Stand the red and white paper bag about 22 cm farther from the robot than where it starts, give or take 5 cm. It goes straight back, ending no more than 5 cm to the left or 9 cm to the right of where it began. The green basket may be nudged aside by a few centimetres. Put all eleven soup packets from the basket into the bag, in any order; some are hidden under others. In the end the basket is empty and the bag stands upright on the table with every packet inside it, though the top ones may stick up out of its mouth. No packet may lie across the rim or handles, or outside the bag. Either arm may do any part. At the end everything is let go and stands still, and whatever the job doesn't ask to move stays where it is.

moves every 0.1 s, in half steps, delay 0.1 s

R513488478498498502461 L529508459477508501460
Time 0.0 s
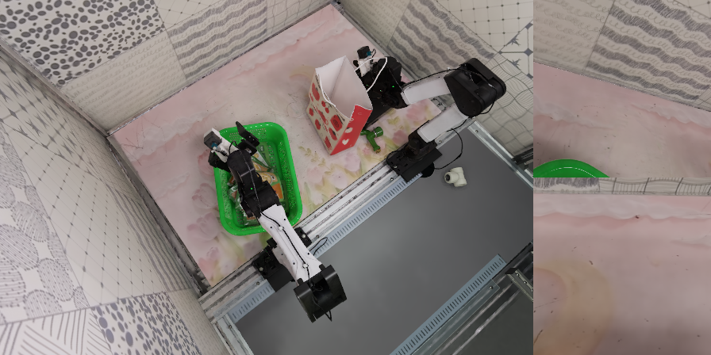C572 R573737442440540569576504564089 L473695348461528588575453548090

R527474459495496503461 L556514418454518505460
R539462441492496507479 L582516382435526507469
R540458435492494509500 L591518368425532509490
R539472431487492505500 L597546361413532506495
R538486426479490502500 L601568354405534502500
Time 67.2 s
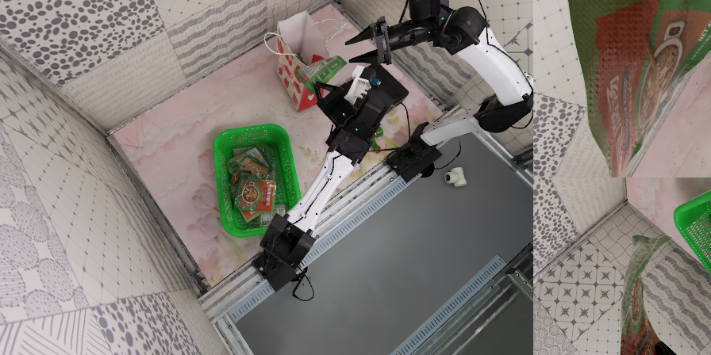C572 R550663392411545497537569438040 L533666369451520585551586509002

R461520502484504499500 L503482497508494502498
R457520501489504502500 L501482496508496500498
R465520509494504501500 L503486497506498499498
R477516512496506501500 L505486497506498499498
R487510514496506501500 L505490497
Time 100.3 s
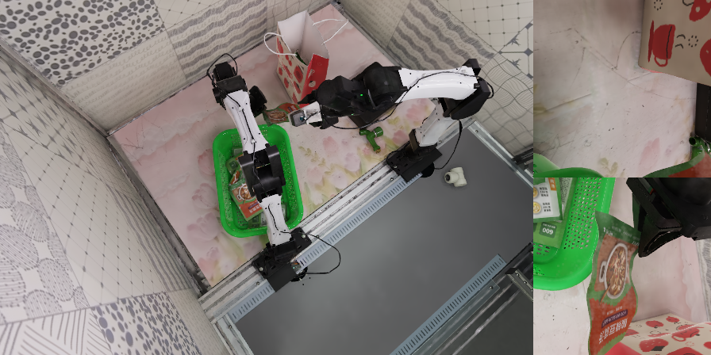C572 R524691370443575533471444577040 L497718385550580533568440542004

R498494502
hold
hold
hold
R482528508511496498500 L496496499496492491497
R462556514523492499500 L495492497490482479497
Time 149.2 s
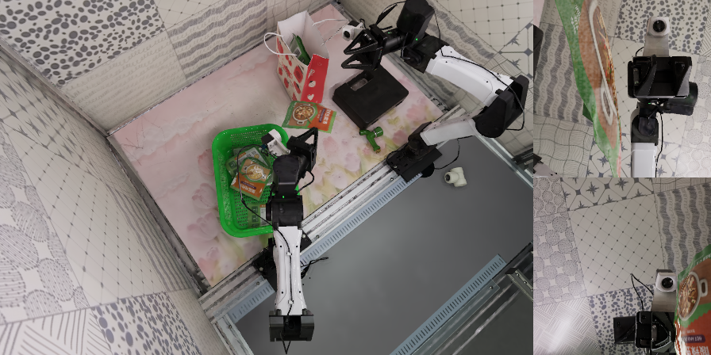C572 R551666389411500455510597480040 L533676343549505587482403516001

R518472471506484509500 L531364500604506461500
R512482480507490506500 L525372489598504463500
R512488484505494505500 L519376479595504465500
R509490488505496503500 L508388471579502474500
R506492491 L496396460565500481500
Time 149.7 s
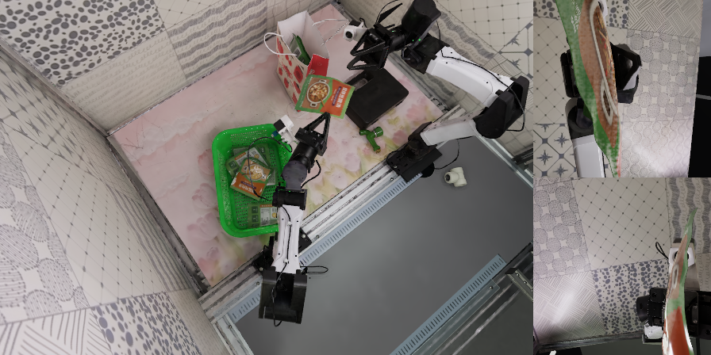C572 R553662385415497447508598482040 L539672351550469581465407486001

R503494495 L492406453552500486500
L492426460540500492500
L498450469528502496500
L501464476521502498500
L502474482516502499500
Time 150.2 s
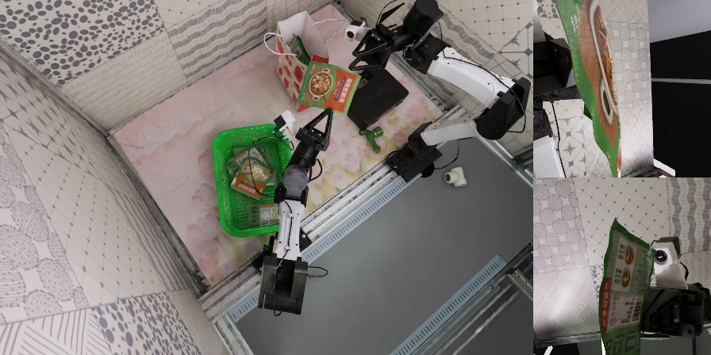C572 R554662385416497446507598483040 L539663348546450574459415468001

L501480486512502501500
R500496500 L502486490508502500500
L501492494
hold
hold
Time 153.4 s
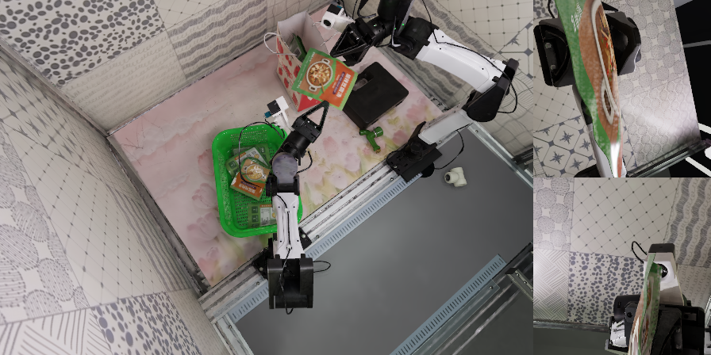C572 R536652377420503440496599510040 L535661352559461571486409462001

R500504500
hold
hold
R502502498498498500460
R500502498498498500460
R500502500498498500483
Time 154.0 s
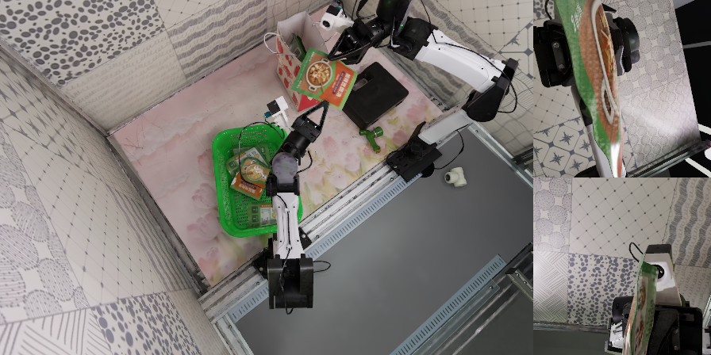C572 R536653377420503440496599510011 L535660352559461571486409461001

L500504500
L500504500
L500504500
L500504500
L500504500
L502504500
L502504500
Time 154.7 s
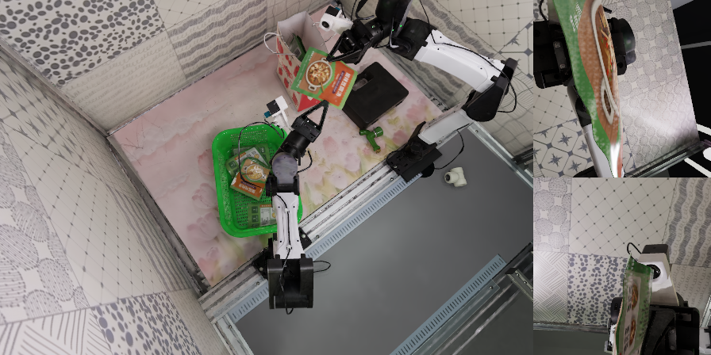C572 R535653378420503440496599510004 L535660352558460571486409461000

L502504500
L502504500
L502504500
L502504500
L502504500
L475524474498500502540
L448544448494498501540
R478494528511518498498 L431560498473488494529
R453492559519536498498 L440554559455484489505
R435494595528552492498 L456570613435480486500
R428504616535564487498 L453590635423470488500
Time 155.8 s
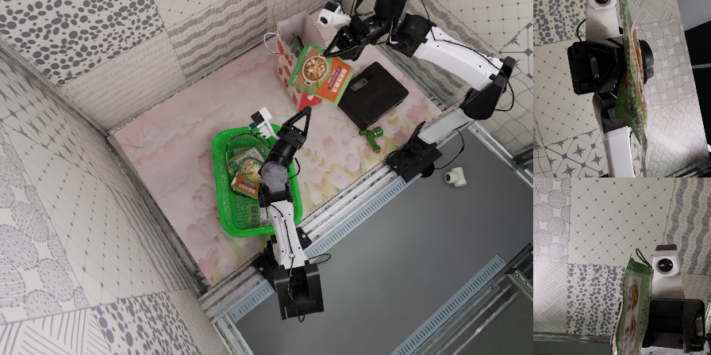C572 R532652381416505445499599511004 L525666352551468580487406470043

R439520626539568480498 L453620625415464496500
R448532630542568474498 L460630604415464505500
R466540630546566467498 L461642580413466514500
R479544630549564463498 L462654562410468520500
R496550626550560457498 L467658532409474526500
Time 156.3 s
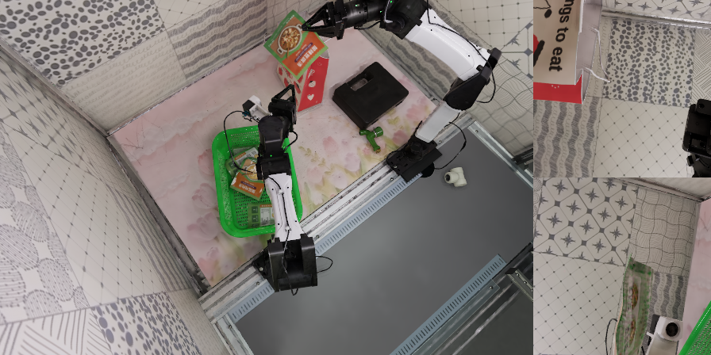C572 R520653404404522482516594529004 L517682375533510594487402515043

R509552622551556452498 L471656510409478532500
R524554618552552448498 L473650484411484536500
R536556612553548444498 L475642466410488540500
R551558605552546437498 L473630443409492542500
R560554603551542435498 L472618429409498544500
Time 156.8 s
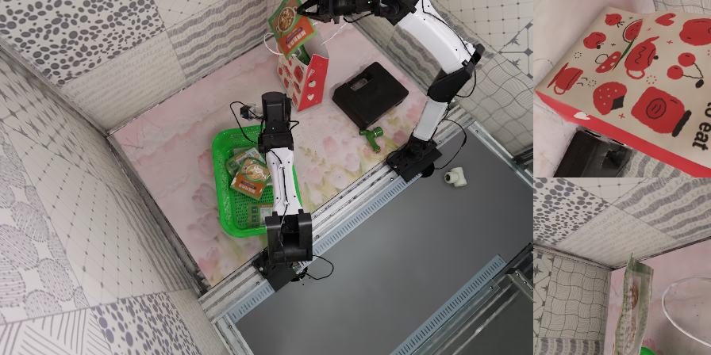C572 R520659425413544520549577542004 L513704380515560579499420560043

R552542574537530449498 L470602410408502546500
R541532546524518462498 L468590399408506546500
R530522523516510475498 L469572387408512548500
R521510515512506484498 L466558380408516548500
R514504511510504490498 L465538376408522548500
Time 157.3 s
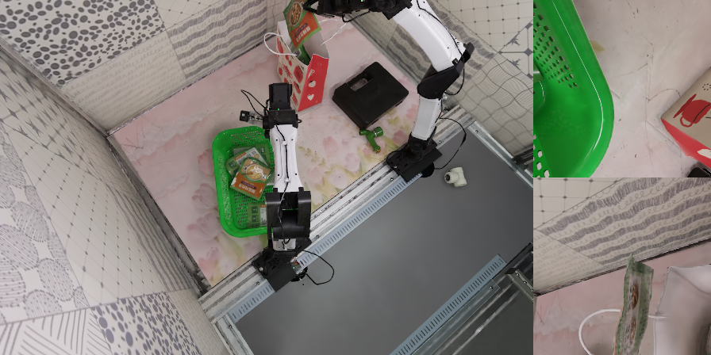C572 R526665435428557540569557544004 L509717371496591541517460590043

R512500511510502492498 L464522372408524548500
R509500508508500493498 L462504369407528546500
R505498505505500497498 L463490367407530546500
R503498503 L469488393427524536500
L479490418448516524500
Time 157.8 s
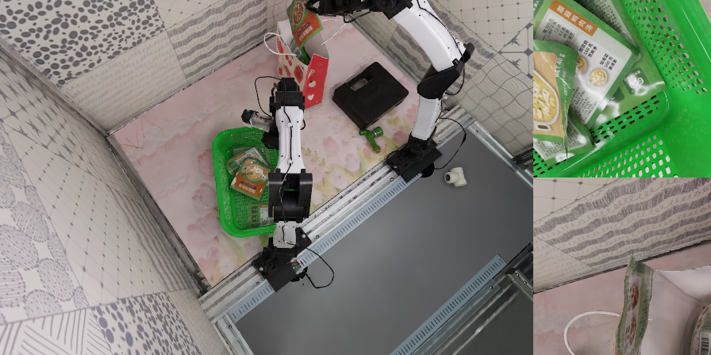C572 R527666436431558542572552546004 L505720357475597501534508594043

L484492441466508515500
L488494459475504511500
L492496470480504508500
L493496474482504506500
L495498476485502505500
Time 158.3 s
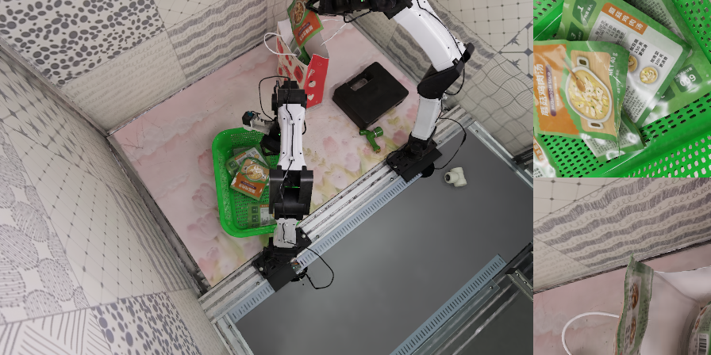C572 R528666437431559543572552546004 L503719351468594488537524590043

R498496500 L498498481489502504500
R498492500 L499498487493500503500
R498492498 L501500494
R498492498
R500492498
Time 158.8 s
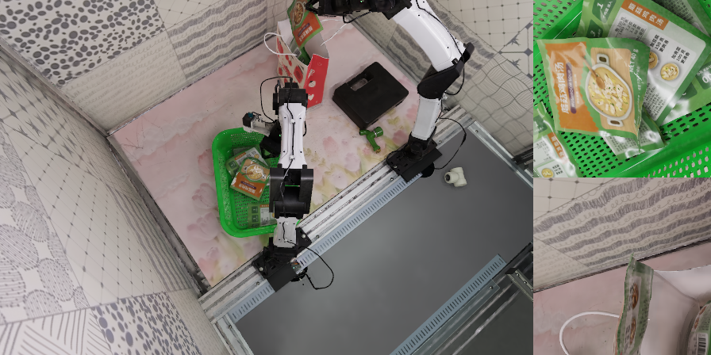C572 R527667437431559543572552546004 L503719348466593484538529588043

R500494498
R500494498
R512514501489506502498 L498532500498500498500
R522532503481514502498 L497562495497502495500
R519562506474512499498 L495590493493502492500
R510574508474508497498 L495600497494502491500
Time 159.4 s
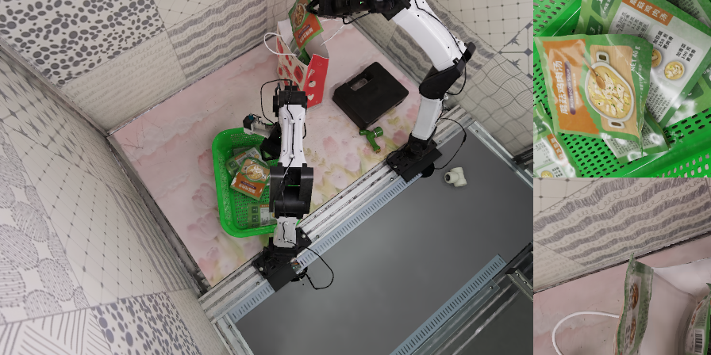C572 R529670437433561542574553541004 L503723347466592481539532587043

R497580514476504497498 L491586504500502490500
R491584512477500495498 L489576504502500490500
R487584514477498495498 L489558502506500491500
R484590517477498495498 L490548500506500493500
R480596516475498493498 L490544498506500493500
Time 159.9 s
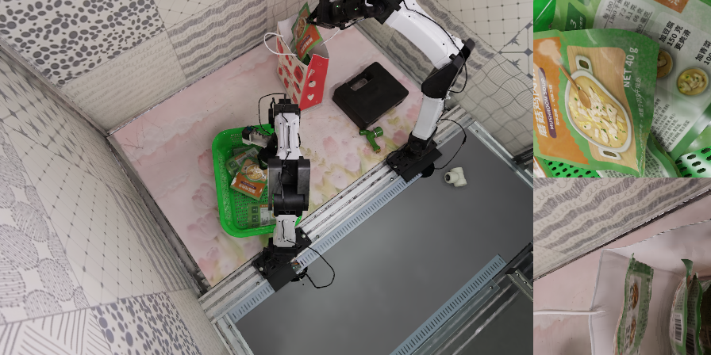C572 R531683440437568536577556530004 L501737345468592478540535585043

R483600511474496488498 L488540498506500493500
R487574505479496492498 L488538498505500495500
R492548498485496493498 L488538498505500495500
R495532495489498496498 L492528500505500495500
R497528493491498496498 L496518501505498495500
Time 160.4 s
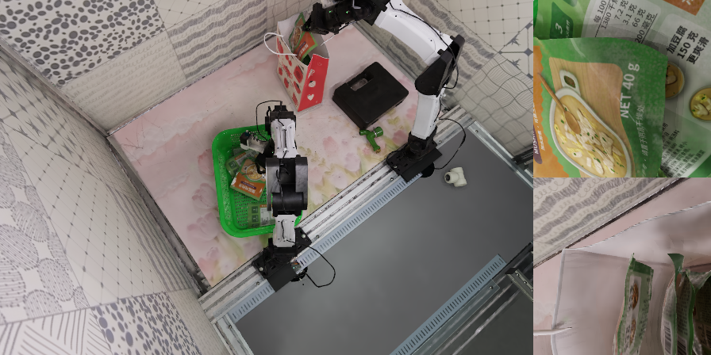C572 R529693442438573530579556526004 L499744343468592478541534585043

R497528493491498494498 L498512502505498495500
R497528495493498494498 L498510500
R499528496493498494498 L498510498
R501522496495500495498 L498508498
R503514497495500495498 L500506498
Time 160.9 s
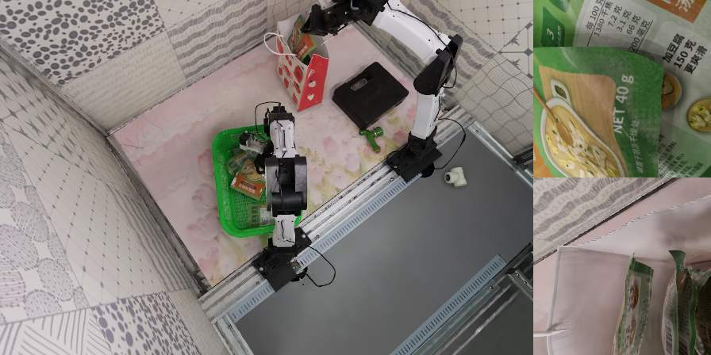C572 R528695442439574528579556525004 L498745344469593479541533585043

R503510497
R501506496
hold
R500492500
R500490502 L498496500
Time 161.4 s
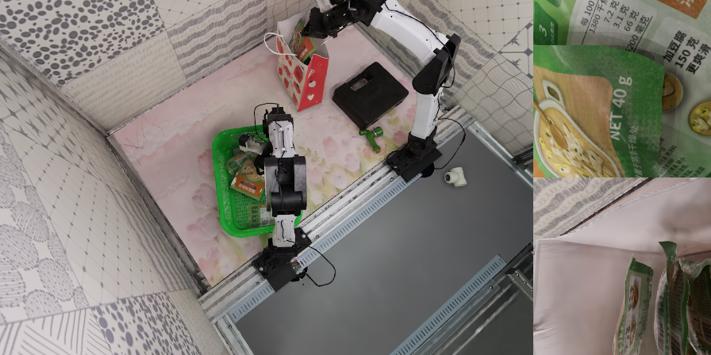C572 R529698441441576526580555523004 L498746344471593480541531585043

R500490502 L498496498
R500490502 L498496500
R500492502 L500496500
R500496502
hold
R500498500502500502528 L502498502500500502460
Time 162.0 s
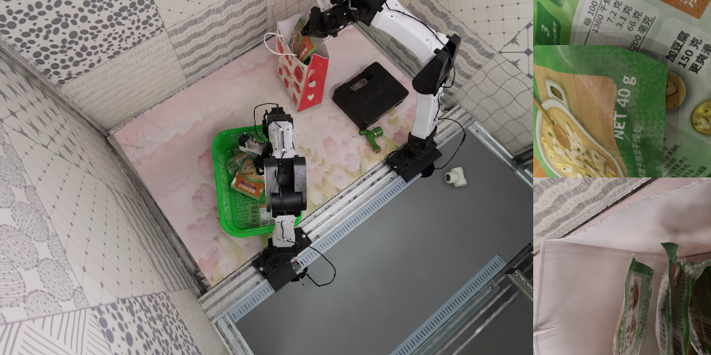C572 R529697442440576526580555524004 L498746344471594480541531586043

R500498500502500502528 L503500507500500502460
R517468489502498500519 L504502509500500502477
R534440476502496498500 L503504513502500500493
R531430449517482489500 L506468520502500500494
R526430426531466480500 L511434525504500501494
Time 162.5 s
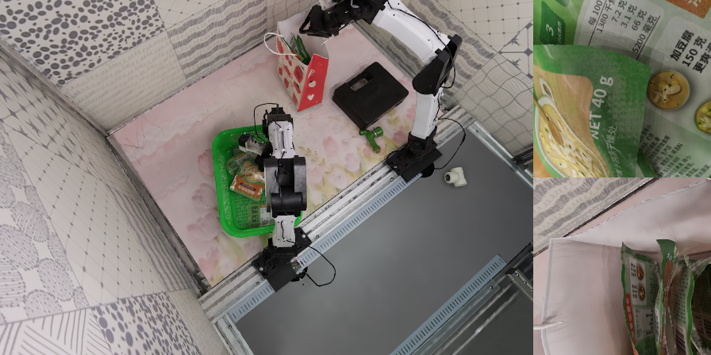C572 R530694441440576526580555524030 L498745343471593479541532585006

R521446408539454469500 L514402530
R513454399544446464500 L519388518502500500495
R514458405549446461500 L520382504
R519462412551448460500 L519378496496498501495
R522460415553448460500 L515416487493498503495
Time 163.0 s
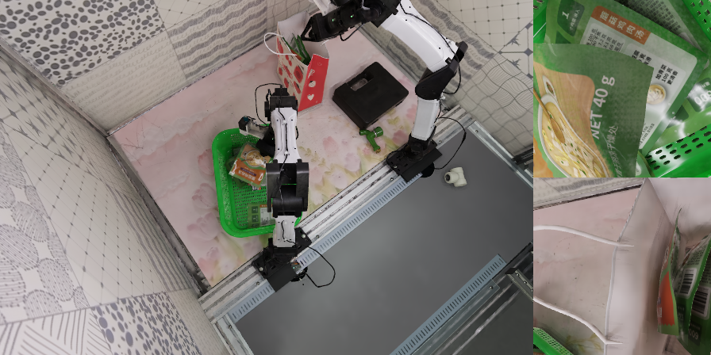C572 R529683425442578526574536557030 L500727352470595487542525587006

R522462417554448458500 L512458480489498502495
R525480448540464468500 L507492475485498501495
R525500479524480474500 L506498483489498502495
R522524503511494478500 L506500493494500501495
R519522508508498483500 L505500497
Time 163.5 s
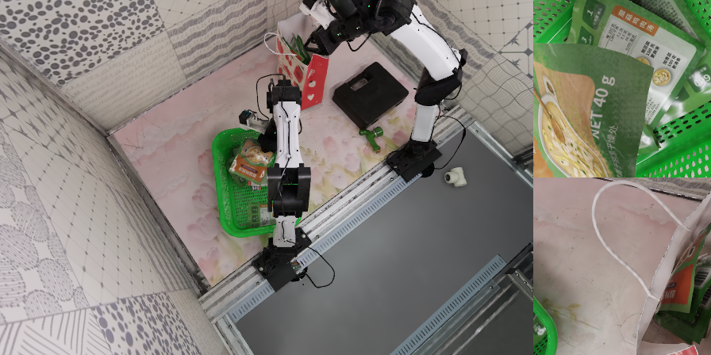C572 R529675412445578530558510581030 L501719350470594485541527587006

R513518507505500487500 L504500499
R509516506504500489500 L504502501
R507514506502500490500 L502504502
R503510505 L502504502
R500506502 L500504502
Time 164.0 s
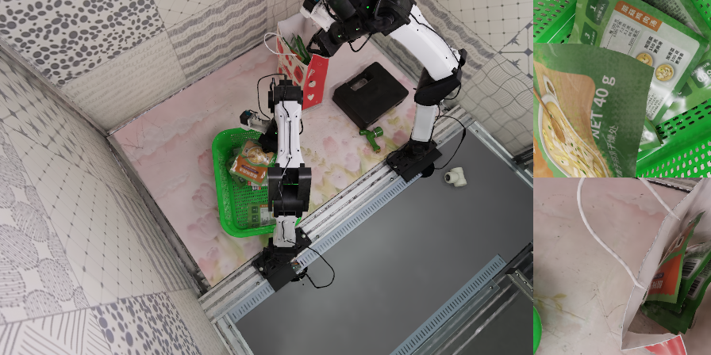C572 R531677412450581531558505581030 L502718350470594484541528587006

hold
hold
R500496500
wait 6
R489490455509498514510 L449484501508490490495
R479482408517496526510 L399470505514480481495
R469470369525496538506 L359450511527470469495
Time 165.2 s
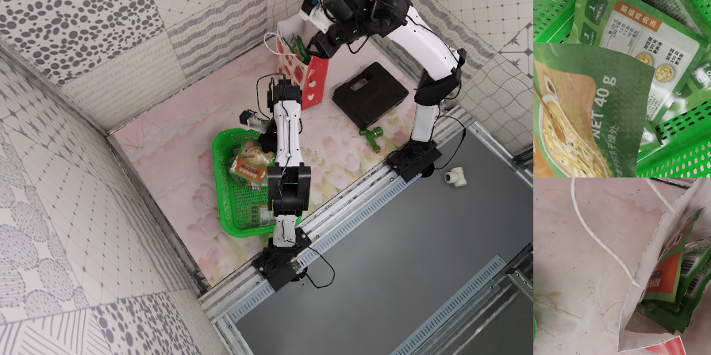C572 R532680411452582532558502582037 L499718350472595483539527588006

R455434357531496556500 L350438515535468462495
R451424373531504564500 L381436522546476459495
R453434386529508563500 L406442527552480456495
R455442386528510559500 L435444535559482455495
R457444385526510559500 L451438547567482455495
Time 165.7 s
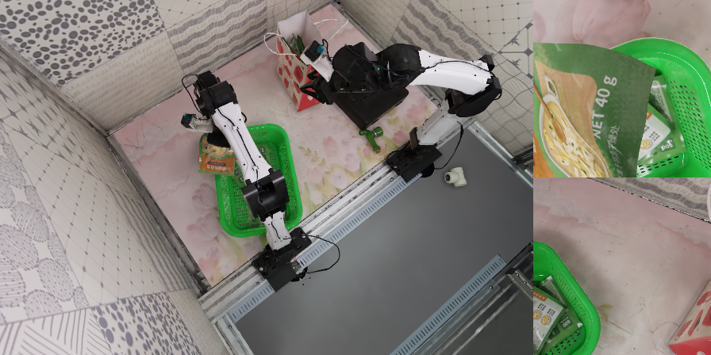C572 R525677379432562538548499588040 L467704352493600506515495599006

R472446431516512548500 L477432559568480451495
R488450477509514537500 L494426566567480447495
R499454514502516527500 L522420578564478440495
R505466517500512518500 L545418579559476433495
R508478512499508512500 L574416577547472424495
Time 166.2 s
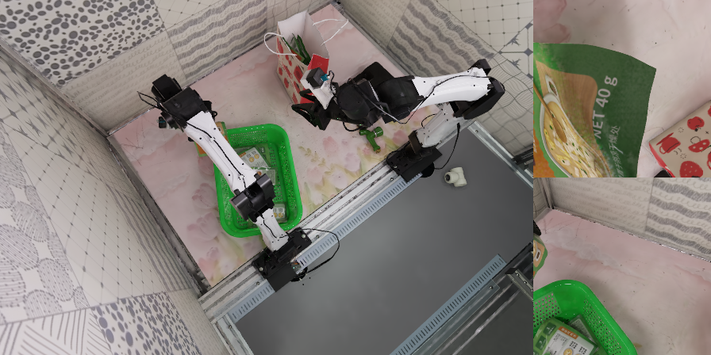C572 R519672366422544544549498587040 L461691359515590542492459591006

R509484508498506510500 L590414578536470418495
R509486506498504508500 L609412582524466417495
R505490503497502505500 L633414585514464415495
L650416583514466423495
L651412577518464434495
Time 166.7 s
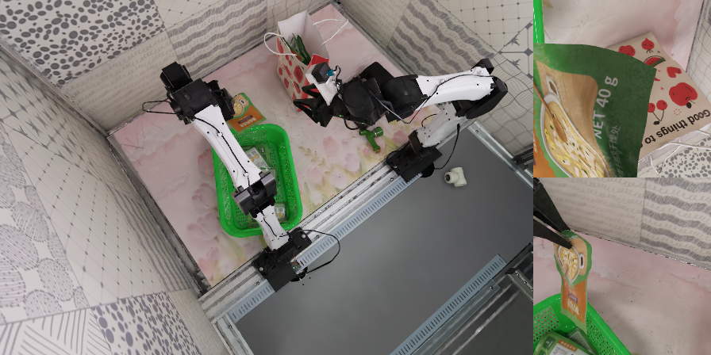C572 R520669367421540546551502586040 L478681372541571557455461580006

R498506498 L600418550521472457495
R498506498 L544418536525480477495
R498506500 L500438527525486487495
R498506498 L490464520518492492495
R498504498 L493470513517496495495
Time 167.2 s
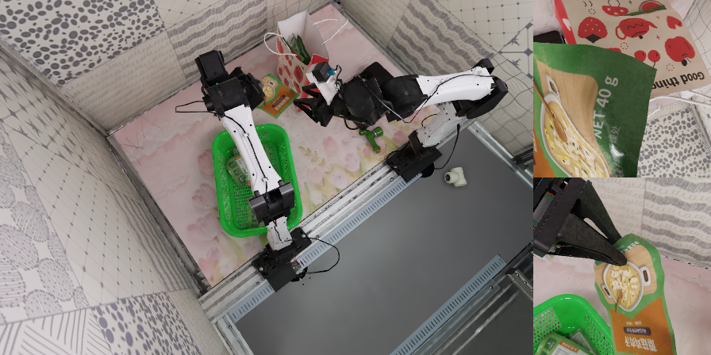C572 R520669367421540546552502586040 L494674379546561564437471572006

R498504498 L496468507517500497495
R498504498 L499470504515502499495
R498504498 L502472500512502501495
R498504498 L504480499508502500495
R498504498 L502488498
